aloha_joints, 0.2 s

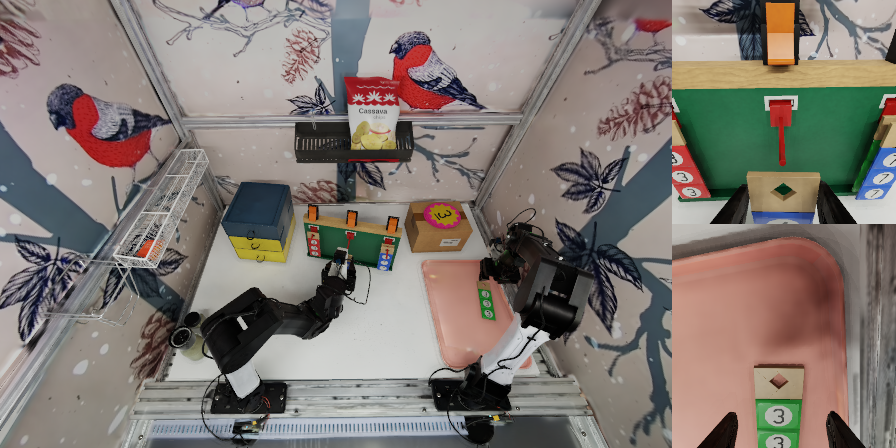R joints -26 110 79 -54 -1 -16, 334 -469 54, 8 -2 -100, -19 -98 0, 60. L joints -49 98 35 54 -34 -5, 352 34 162, 96 -26 -14, -26 -96 0, 42. Camera -116 61 899, 64 0 -77, -1 -100 -1
[-0.861, 1.708, 0.614, 0.943, -0.592, -0.087, 0.43, -0.454, 1.914, 1.379, -0.937, -0.011, -0.276, 0.62]

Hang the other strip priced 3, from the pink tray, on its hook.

[-0.852, 1.729, 0.630, 0.945, -0.588, -0.086, 0.38, -0.454, 1.914, 1.379, -0.937, -0.011, -0.276, 0.63]
